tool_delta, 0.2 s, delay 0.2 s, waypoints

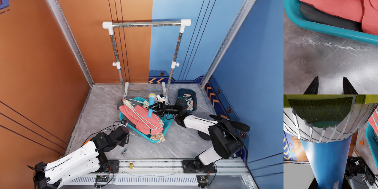R 53 624 408, -100 -2 5, -2 100 1, 28. L -133 763 289, 13 83 54, 93 8 -35, 40. Camera 878, 0 76 64, 100 0 0

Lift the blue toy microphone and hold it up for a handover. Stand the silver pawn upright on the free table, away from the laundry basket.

R500500500501500500472 L430544513480457521501
